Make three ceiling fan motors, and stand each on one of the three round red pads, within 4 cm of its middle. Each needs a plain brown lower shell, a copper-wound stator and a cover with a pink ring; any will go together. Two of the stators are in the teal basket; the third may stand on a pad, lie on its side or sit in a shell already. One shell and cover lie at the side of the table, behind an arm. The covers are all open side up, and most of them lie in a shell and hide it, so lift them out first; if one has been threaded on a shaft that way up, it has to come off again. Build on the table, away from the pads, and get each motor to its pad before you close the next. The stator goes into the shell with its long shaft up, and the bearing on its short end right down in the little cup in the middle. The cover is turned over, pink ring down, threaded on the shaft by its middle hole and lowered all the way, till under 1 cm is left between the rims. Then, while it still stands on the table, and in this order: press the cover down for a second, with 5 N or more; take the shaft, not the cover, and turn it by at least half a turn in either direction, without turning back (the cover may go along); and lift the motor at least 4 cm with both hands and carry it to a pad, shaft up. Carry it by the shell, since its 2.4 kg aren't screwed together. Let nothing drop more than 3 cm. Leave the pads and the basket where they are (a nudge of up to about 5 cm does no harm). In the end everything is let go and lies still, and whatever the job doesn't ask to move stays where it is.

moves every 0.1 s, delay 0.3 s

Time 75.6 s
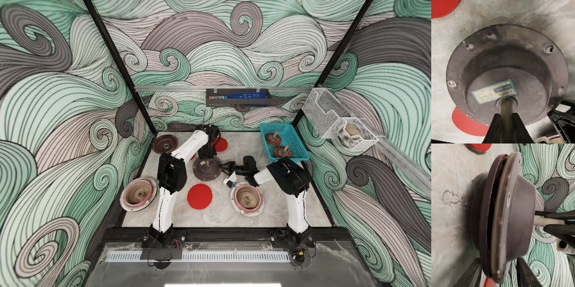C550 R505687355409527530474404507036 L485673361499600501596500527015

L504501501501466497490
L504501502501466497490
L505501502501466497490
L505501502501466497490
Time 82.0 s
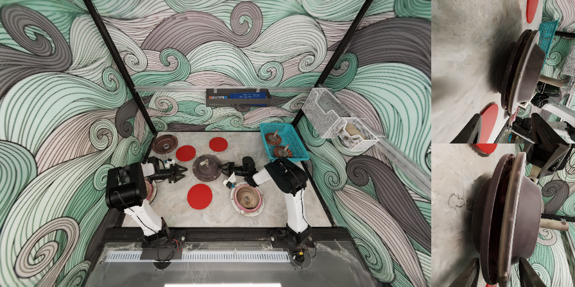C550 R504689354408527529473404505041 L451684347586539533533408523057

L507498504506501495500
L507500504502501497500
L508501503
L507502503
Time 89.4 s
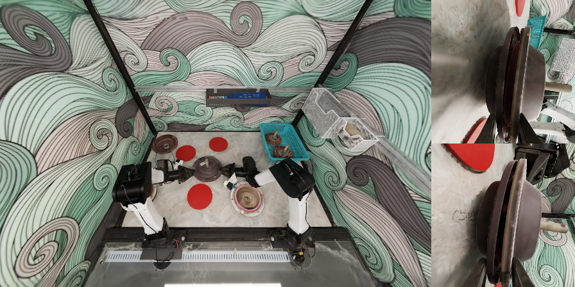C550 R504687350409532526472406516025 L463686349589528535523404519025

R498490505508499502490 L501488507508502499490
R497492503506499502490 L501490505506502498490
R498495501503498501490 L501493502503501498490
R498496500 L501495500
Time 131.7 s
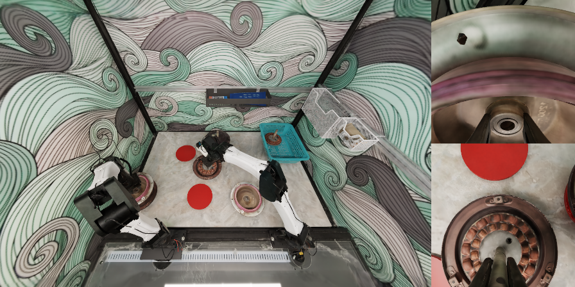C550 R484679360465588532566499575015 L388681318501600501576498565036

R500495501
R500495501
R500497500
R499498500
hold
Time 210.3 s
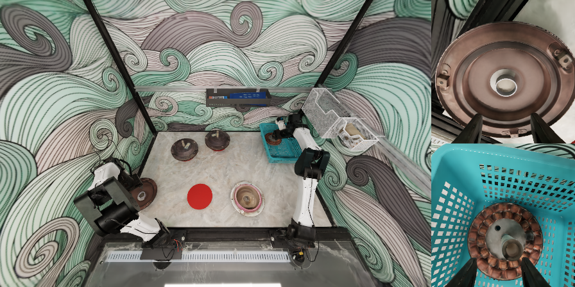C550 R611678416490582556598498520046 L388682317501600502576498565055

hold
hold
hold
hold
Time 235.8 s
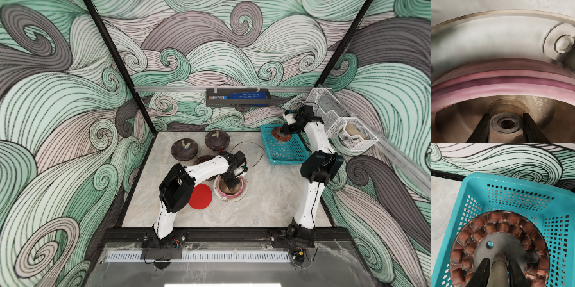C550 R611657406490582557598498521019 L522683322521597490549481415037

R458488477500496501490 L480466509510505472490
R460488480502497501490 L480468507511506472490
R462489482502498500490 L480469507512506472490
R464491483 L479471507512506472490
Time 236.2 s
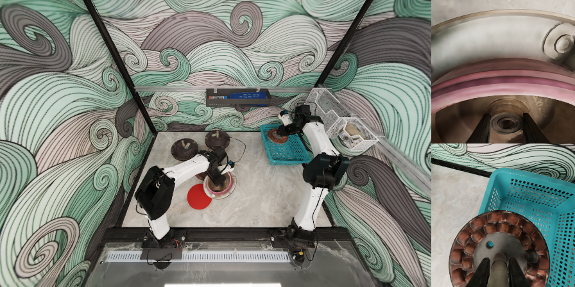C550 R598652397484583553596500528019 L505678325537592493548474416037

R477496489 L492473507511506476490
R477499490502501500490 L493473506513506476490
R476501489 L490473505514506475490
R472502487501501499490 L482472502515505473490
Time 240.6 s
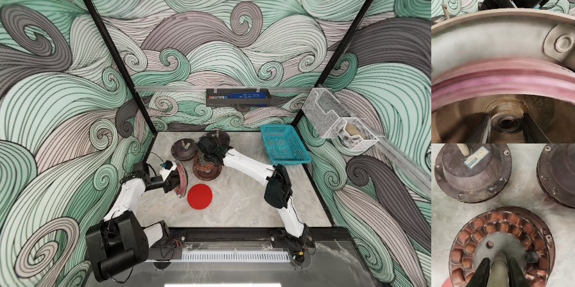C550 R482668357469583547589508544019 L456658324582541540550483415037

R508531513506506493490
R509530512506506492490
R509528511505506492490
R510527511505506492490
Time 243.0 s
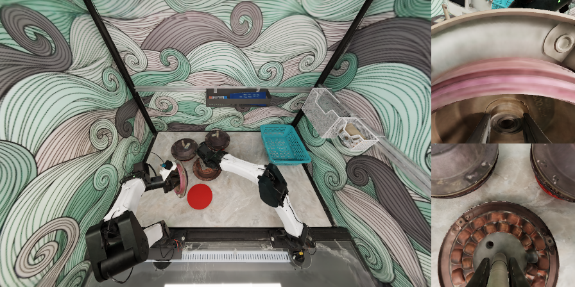C550 R484680360478583552592499540019 L456658324582541540550483415037

R499508498
R499509499
R499507500
R499504501
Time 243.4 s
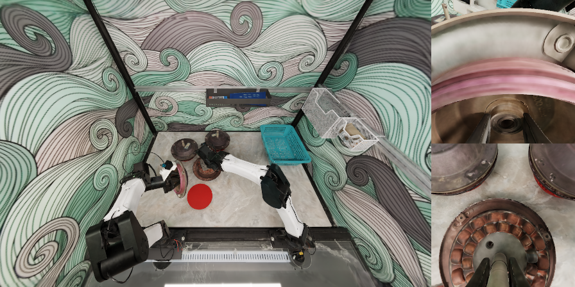C550 R485679358478582552591499540019 L456658324582541540550483415037

R499501502
R499501501
R499501501
R500502501
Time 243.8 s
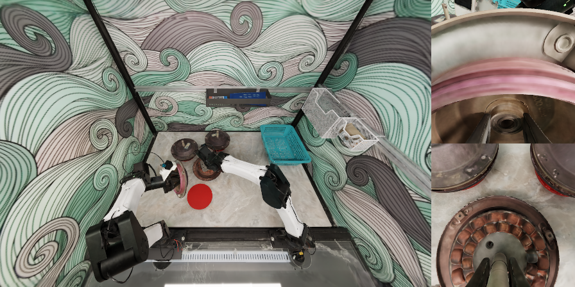C550 R485681358478582552591499541019 L456658324582541540550483415037

R500502501
R501502500
R501502500
R501502500
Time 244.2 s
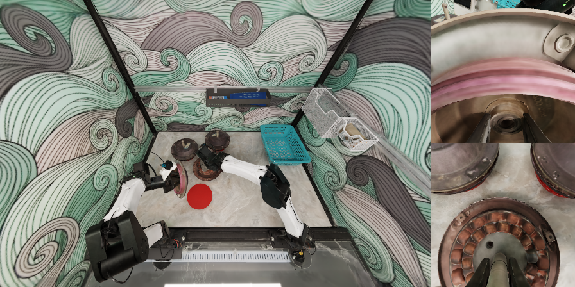C550 R485680358477582553591500541019 L456658324582541540550483415037

hold
hold
hold
R500504501
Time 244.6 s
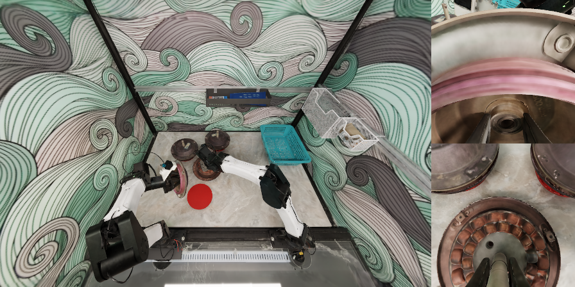C550 R485681358477582553591500540019 L456658324582541540550483415037

R499507501
R499508501
R500508501
R500507501
R500506501
R500506501
R500506501
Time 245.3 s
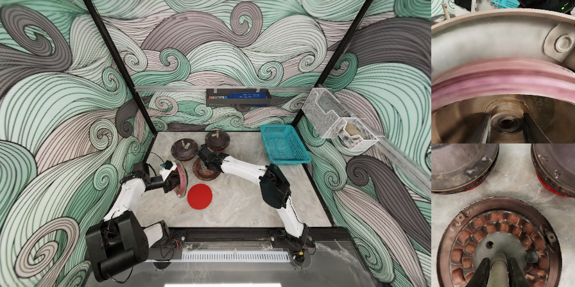C550 R485681358477582553591500540019 L456658324582541540550483415037

R500506501
R500506500
R500506500
R501506500
R501506500
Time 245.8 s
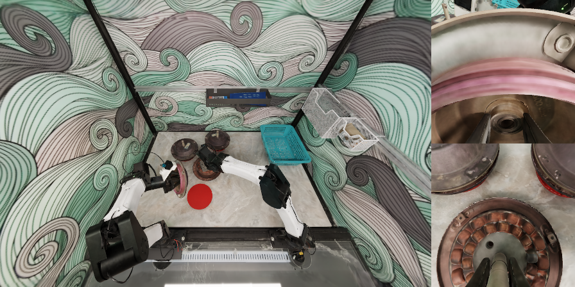C550 R485681358476581553591500540019 L456658324582541540550483415037

R500506500
R500506500
R500505500
R500505500
R500505500
R500507499
R501508499
R501509499
R501509498
R500508498
R500508498
R500507499
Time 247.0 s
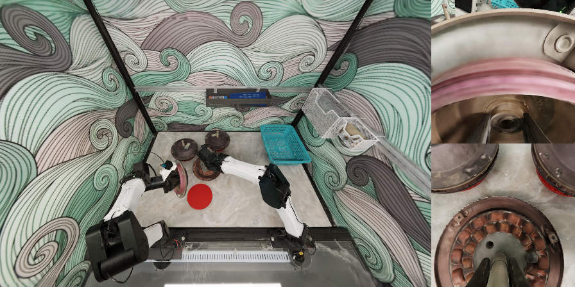C550 R485683358477582553592500540019 L456658324582542540550483415037

R500508498
R499506498
R500505498
R500504498
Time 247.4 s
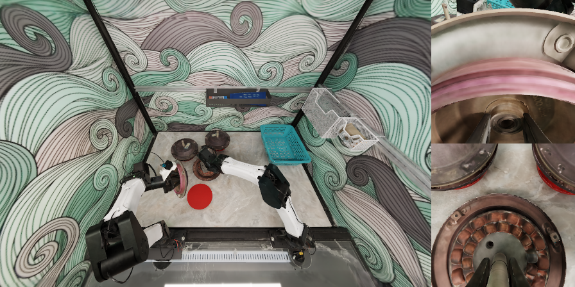C550 R485684358477582553592500540019 L456658324582542540550483415037

R500504498
R500504498
R500505498
R500504498
R500504498
R500503499
hold
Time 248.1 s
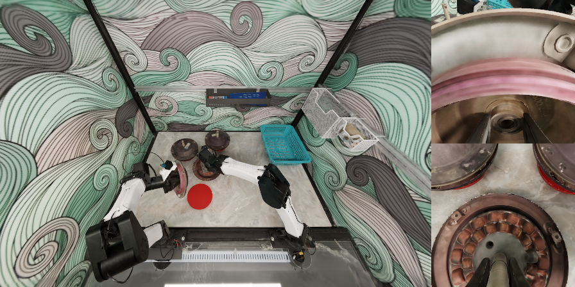C550 R485685358477582553592500540019 L456658324582542540550483415037

hold
hold
hold
R500502499 L500502500502501501490
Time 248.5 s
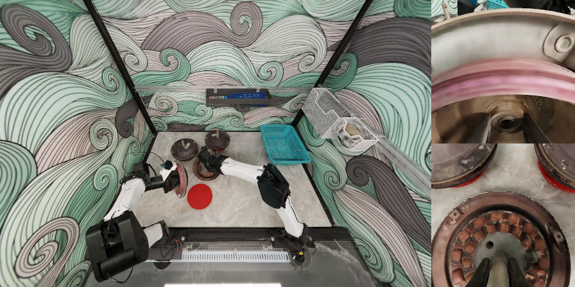C550 R485686358477582553592500540019 L456658324582542540550483415037

R500505499 L501504501505501503490
R500507500 L502506503509501506490
R500508500 L502507504513502508490
R500507500 L501506506517501511490
R500506499 L500505509519501513490
R500505499499500500522 L499505511520500513490
R501506499499500500522 L498503513520500513490
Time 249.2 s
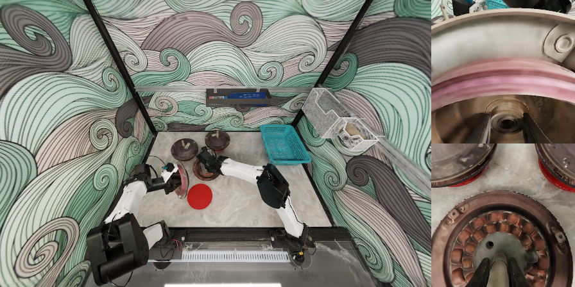C550 R485687358477582553592500540019 L457661323581542542549490414037

R503496495498500499518 L496501514518499512490
R514503479490498493500 L495498514517498511490
R520504469486497489500 L495496513514498509490
R524502464484497487500 L495495512511499507490
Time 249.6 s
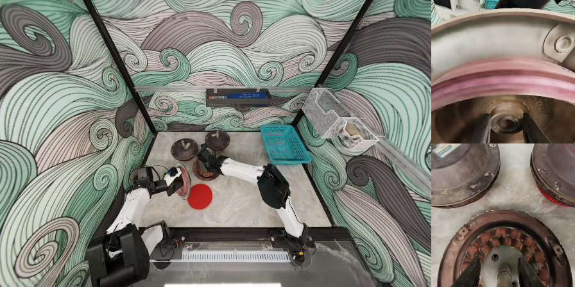C550 R481680362472574561592503538039 L458664323577543546548507413037

R524514465484497485500 L496494511508499505490
R526516465483497484505 L496495511507499505490
R528519463482497483505 L496495510507499505490
R526517457481495483500 L496495510507499505490
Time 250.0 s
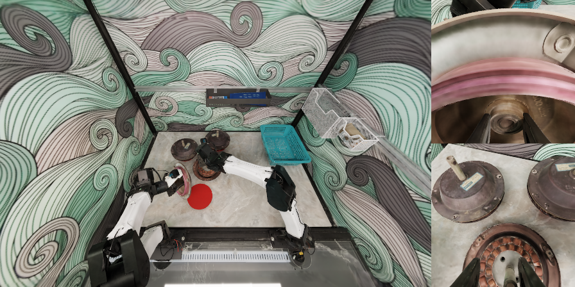C550 R480666362468569565592507538039 L458665323575543550548515414037

R522512451482493485500 L496495509506499504490
R520518455482493486500 L497495507505499503490
R517521452482492488500 L498496505504499502490
R515525450482491488500 L499496503
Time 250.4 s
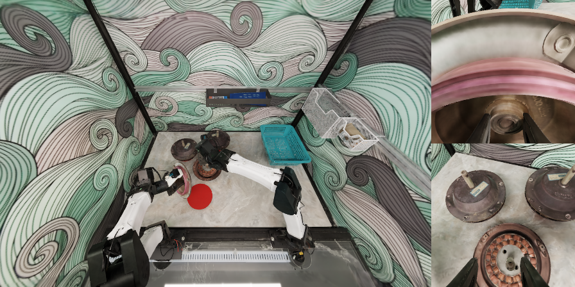C550 R481656357467568565592508539044 L458665324574544551548519414037

R514526445481489489500 L499497502
R512528440480487490500
R513532438480486490500
R512537439480486489500
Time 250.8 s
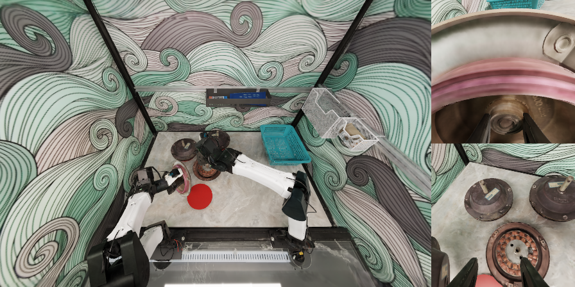C550 R480642349459564565589513543044 L458664326573543553548523415037

R510540439480485490500
R508540439480484491500
R507540440480484492500
R503541443480485493500
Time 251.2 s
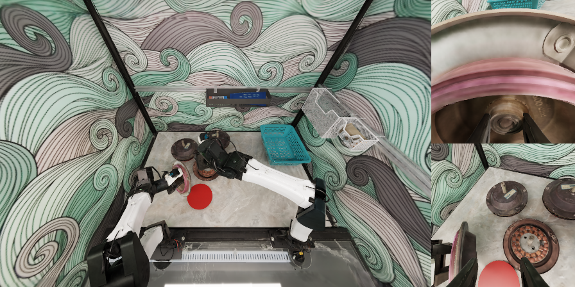C550 R479633336447561559583522552044 L458664326573543553548523415037

R500544447481486493500
R499549453481487492500
R497557462481489491500
R496561471481491490500
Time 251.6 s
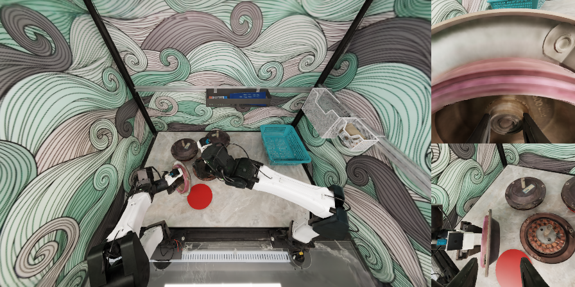C550 R478627324437558552575530558044 L458664326573543553548523415037

R496563476482492489500
R499561478483493486500
R500564480484493485500
R501567483484494483500
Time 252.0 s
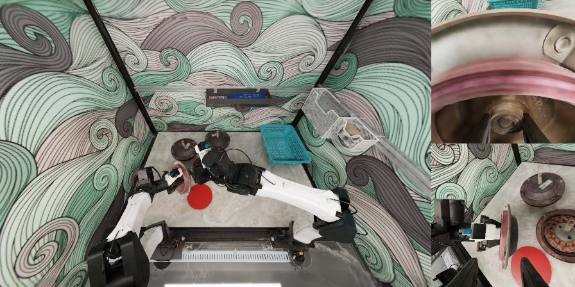C550 R473626317429553545569541560044 L458664326573543553548523415037

R500570485484494483500
R502572485484494481500
R503573485485494480500
R505573485485493479500
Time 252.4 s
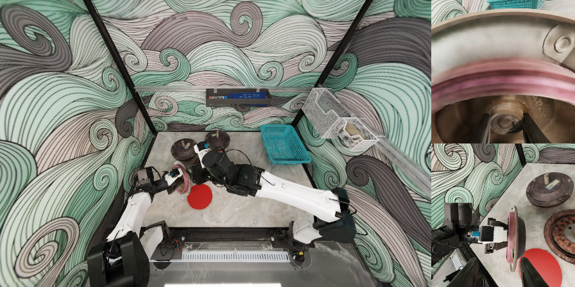C550 R472625317426551544567545560044 L458664326573543553548523415037

R506572484486493479500
R506572484486493479500
R506572484486493479500
R505569486486494480500
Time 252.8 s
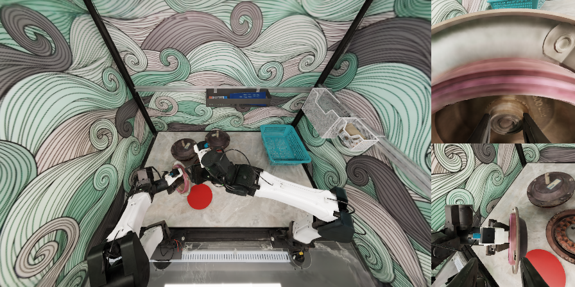C550 R471625317426550544566546559044 L458664326573543553548523415037

R506556488488496484500
R508536491491498488500
R510522492493499491500
R510518493494499492500
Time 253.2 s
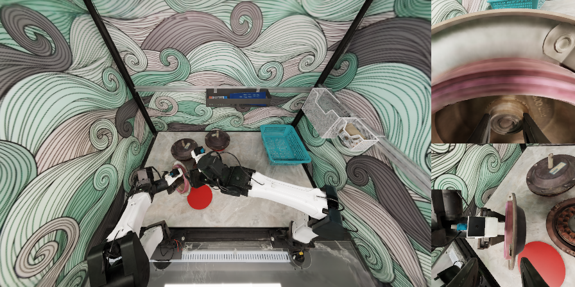C550 R469639315429560537568544558044 L458664326573543553548523415037

R510518493494499492500
R510518493495499491500
R511518493495499491500
R511518494495498491500
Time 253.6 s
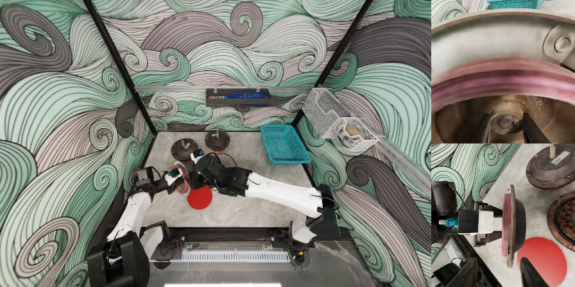C550 R469640315429561536568545557044 L458664326573543553548523415037

R510517494496498492500
R509514495496499493500
R507511497498500494500
R506508499499500496500
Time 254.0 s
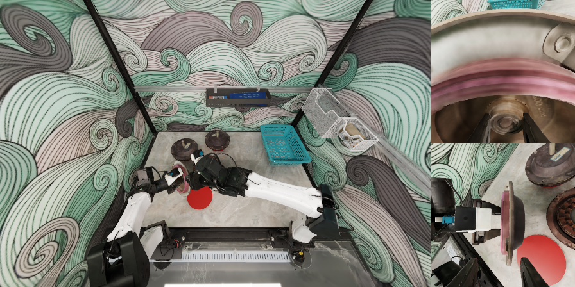C550 R470642314431564534569545557044 L458664326573543553548523415037

R503503500
hold
hold
R500498501
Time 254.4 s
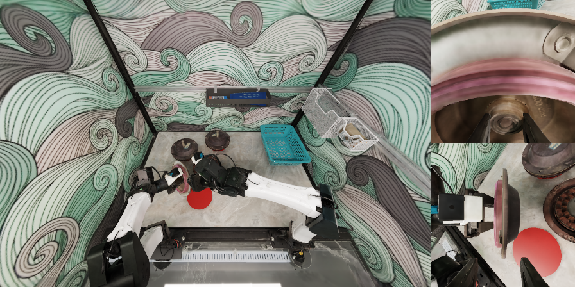C550 R472645313434568532571543556044 L458664326573543553548523415037

R500498501
R500498500
R499498500
R499498500
R500498500
R500498500
hold
R496504503
R493511506
R489515508
R487519508
R488519507
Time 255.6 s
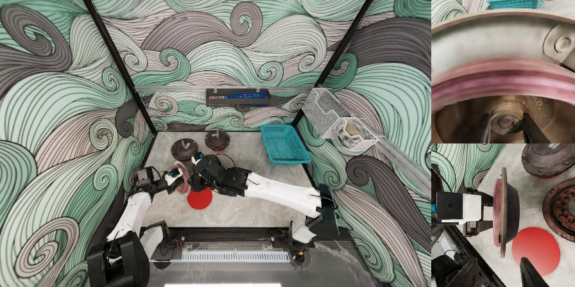C550 R471645313434568533571542556044 L458664326573543553548523415037

R490514507
R493507506
R493505506
R492506507
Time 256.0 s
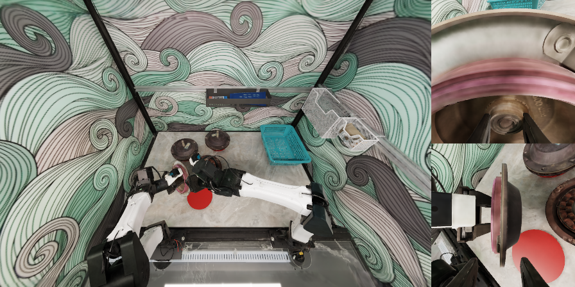C550 R468650314434568532571542557044 L458664326573543553548523415037

R491508507
R491508508
R492503507
R493499506
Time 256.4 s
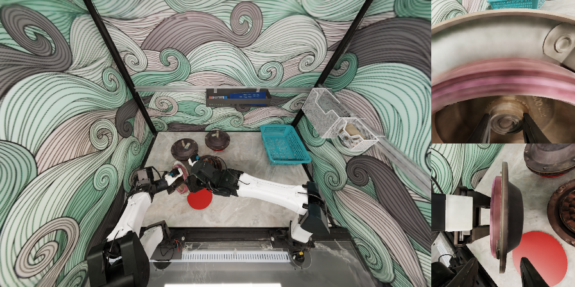C550 R467651315434568532571542557044 L458664326573543553548523415037

R494496506
R495496505
R495496505
R495496505
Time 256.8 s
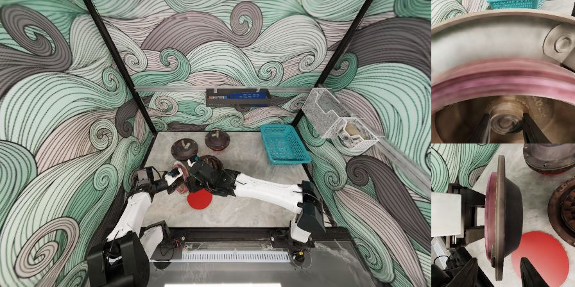C550 R466654315435569532571541557044 L458664326573543553548523415037

R496496505
R497497503
R499497501
hold
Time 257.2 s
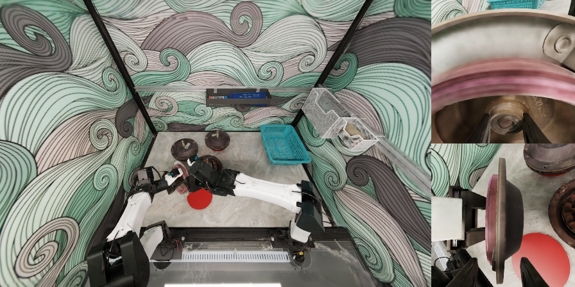C550 R465653316434568532571542557044 L458664326573543553548523415037

hold
R500500500500500500460
R500500500500500500460
R500500500500500500478
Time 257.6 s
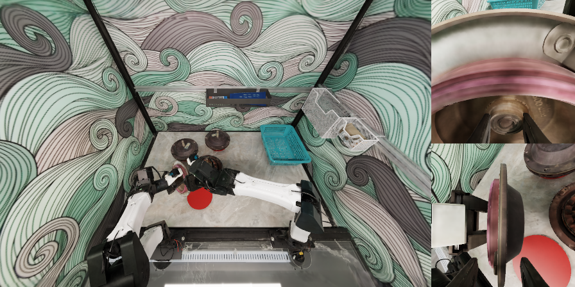C550 R465653317434568532571542557044 L458664326573543553548523415037

R500500500500500500490
R500500500500500500490
R500500499500500500490
hold
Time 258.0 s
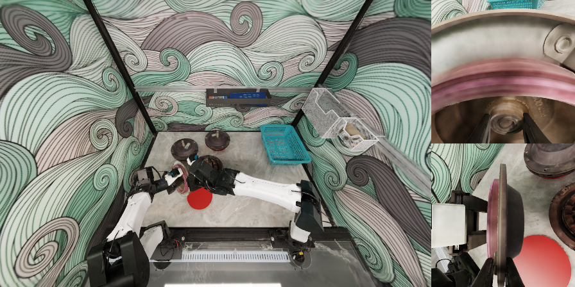C550 R465653317434567532571542556011 L458664326573543553548523415037

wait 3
L500501500500500500518
L500500500500500500518
L500501500500500500516
R496487501502500504490 L499511496496499501500
R492477499503498508490 L498511497496498502500
R488473497503498510490 L498511497496498502500
R488473497503498510490 L490507491496498502500
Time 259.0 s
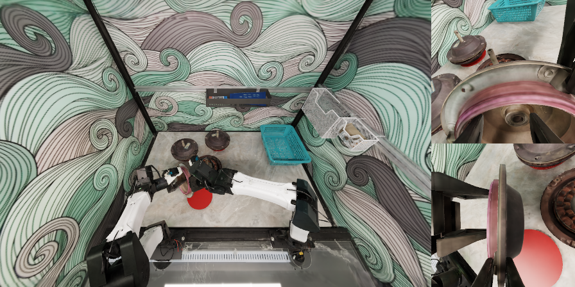C550 R469660318441574532576537553011 L458661326575540553547525415053

R488473497503498510490 L481502485496498502500
R488474498503498510490 L473495477495498501500
R491474502504499509490 L473488470495501500500
R494475507505501508490 L486493471494503497500
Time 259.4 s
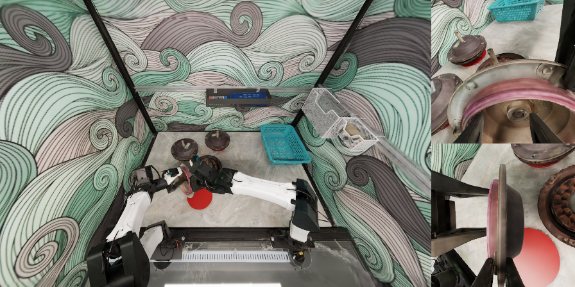C550 R468660317441574531575538554011 L455661326573541555548526416053

R497476512505503507490 L495498468491505495500
R499480513505504506490 L499498467491506494500
R499485511504503504490 L498488479491506495500
R498491509503503503490 L501479489491507496500
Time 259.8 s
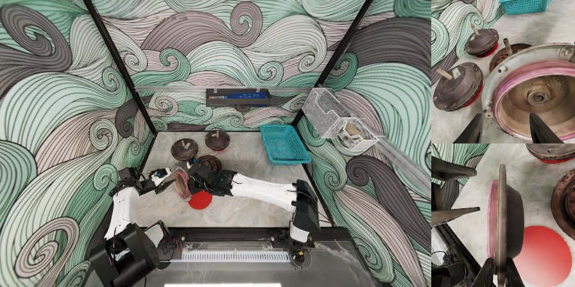C550 R465657314436572527571542557011 L444656322569543558549532419053

R497496507502502502490 L507472500491509498500
R497496506 L508471506488509499500
R497497505 L508477506486508500500
R496496503 L509481509484506501500
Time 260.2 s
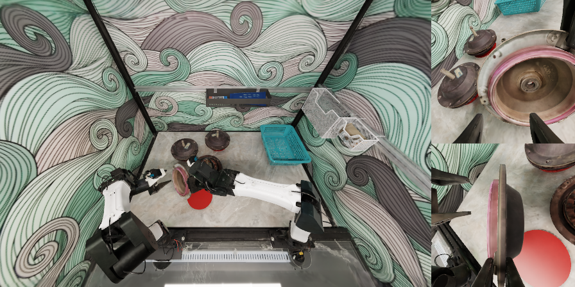C550 R466655315435570530571542557011 L440651322570545556545534417053

R495496502 L511483511482506503500
R495497501 L512483513481506504500
R495497501 L514486516481504506500
R495496501 L517492516480503508500
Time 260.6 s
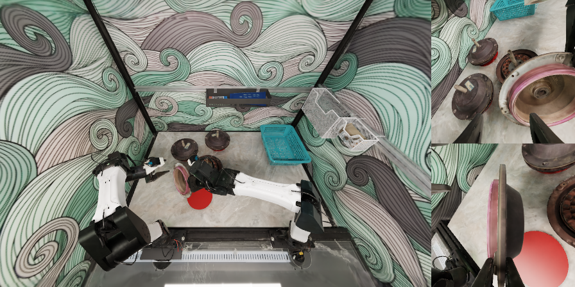C550 R466655316436570531572541556011 L441638330572549548532538413053

R495496501 L520495517480503509500
R495497501504496500490 L521501519481502510500
R495497501507493499490 L522507520483500512500
R495498501510491497490 L523511518483499512500
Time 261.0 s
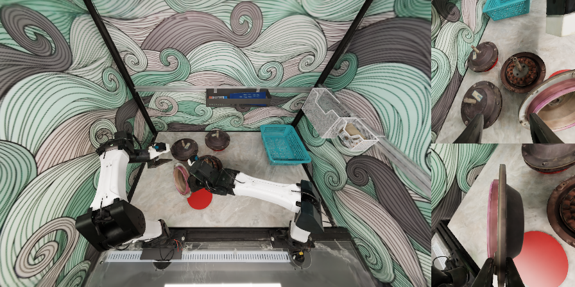C550 R466654316436570531572541556011 L447628340571558540520538410053

R496499501514486494490 L524515519485498513500
R496499501518482492490 L524518520487497514500
R496499501521480491490 L524522520488497514500
R496500500524477489490 L522524519490496514500
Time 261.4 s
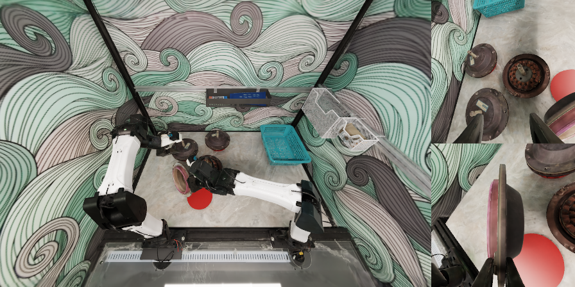C550 R466654316435570531569536562011 L456625348567566533511536407053

R496500500524476489490 L517525517492495513500
R496500501523477489490 L513525513493495512500
R497501500520480491490 L509522511493495510500
R497500500516484493490 L505519510494495509500
